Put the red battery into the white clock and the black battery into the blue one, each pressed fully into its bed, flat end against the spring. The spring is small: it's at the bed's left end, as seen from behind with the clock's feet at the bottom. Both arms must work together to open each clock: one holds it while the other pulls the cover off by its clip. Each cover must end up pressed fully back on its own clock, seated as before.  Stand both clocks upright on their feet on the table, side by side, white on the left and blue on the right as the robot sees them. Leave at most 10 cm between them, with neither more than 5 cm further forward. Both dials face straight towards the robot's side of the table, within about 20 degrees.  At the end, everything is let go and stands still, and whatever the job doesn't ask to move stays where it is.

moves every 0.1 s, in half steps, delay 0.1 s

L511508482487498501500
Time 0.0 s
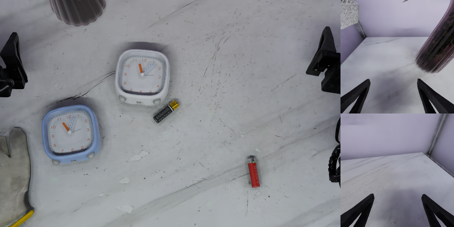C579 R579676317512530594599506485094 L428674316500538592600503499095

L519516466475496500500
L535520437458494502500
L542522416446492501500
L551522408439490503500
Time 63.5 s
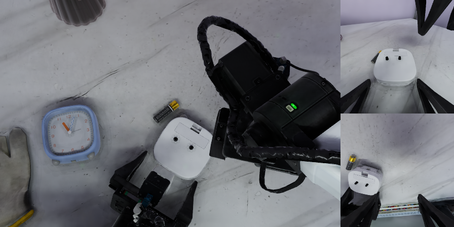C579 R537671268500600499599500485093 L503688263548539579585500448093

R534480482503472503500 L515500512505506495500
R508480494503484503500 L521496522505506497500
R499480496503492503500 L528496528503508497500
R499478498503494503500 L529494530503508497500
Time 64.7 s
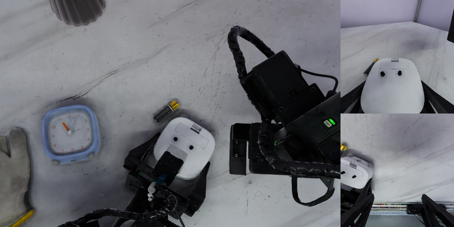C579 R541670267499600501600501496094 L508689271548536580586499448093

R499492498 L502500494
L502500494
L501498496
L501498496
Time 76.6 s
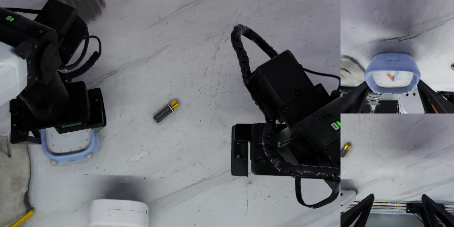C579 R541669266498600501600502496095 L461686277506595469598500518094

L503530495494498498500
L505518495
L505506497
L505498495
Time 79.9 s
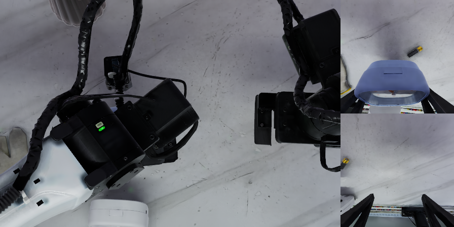C579 R549668276498600502600502495095 L492673273497595530600501509091

R501504498 L630462484599496493490
L626458477598498490490
L627450473599500486490
L606454459591500484490
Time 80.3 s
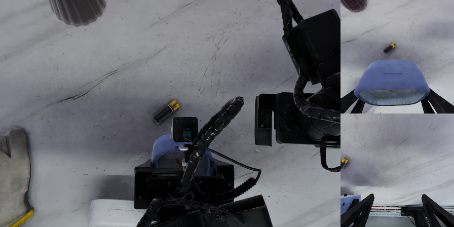C579 R549668276499600501600501495095 L512674262498577564600502501091

L583464443583500484490
L544488433566500486490
L518504430553500487490
L503514455540500490490
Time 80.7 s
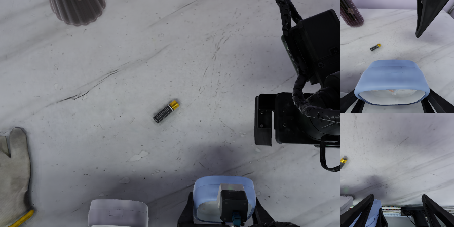C579 R549668276499600501600501496095 L522677249503556583600500496091

L504520476534500490490
L504510501527500492490
L500504515522500495490
L503488513516500494490
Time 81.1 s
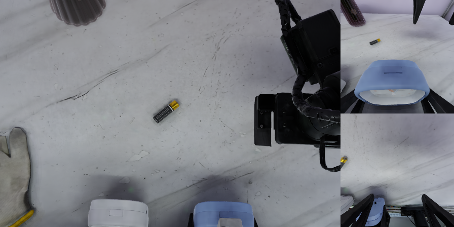C579 R549668276499600501600501496095 L522682244504549587600499496091

L503480511514500495490
L503480511514502495490
L503480511513502497490
L503480511513502497490
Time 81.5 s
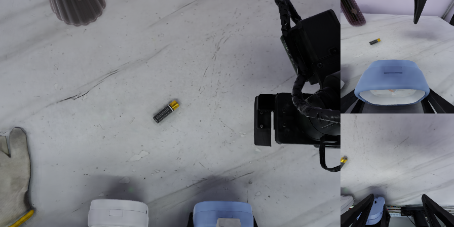C579 R549668276499600501600501496095 L523682244504549587600498497091

L501480511513502497490
L501480511513502497490
L502482509511502497490
L500486506509502498490
L501488504
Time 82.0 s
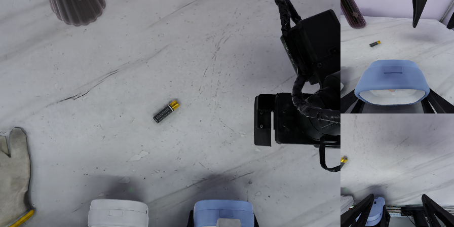C579 R549668276499600501600501496095 L523681245505545589600498496091

L501490502
L502492501
L500494500
L500494500
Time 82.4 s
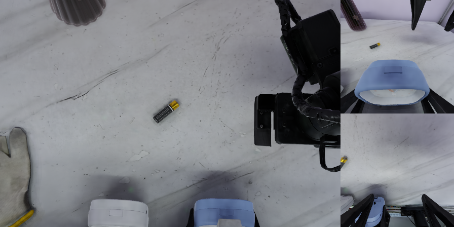C579 R549668276499600501600501496095 L523681246505543590600498495091

L501494498
L501494498
L501496498
hold
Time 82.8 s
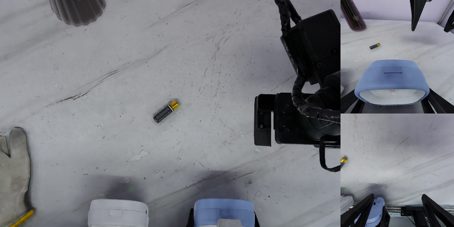C579 R549668276499600501600501496095 L523680246505543590600497495091

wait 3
L500510500496500501490
L501520498493500502490
L501530498491500504490
L501538498491500504490
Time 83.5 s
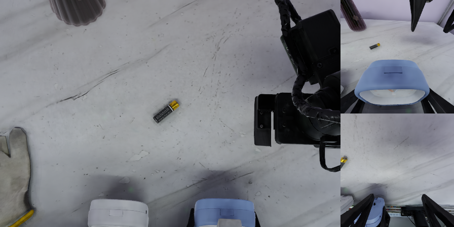C579 R549668276499600501600501496095 L523680246506544590600497495091

L498538499493500504490
L498534499
L498528499
L499524498497500503490
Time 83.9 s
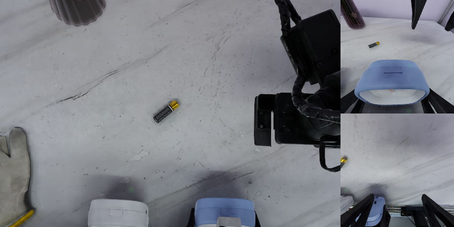C579 R549668276499600501600501496095 L523681246506545589600496495091

L497520497497500505514
L497518497
L499502498497500503500
L499486498
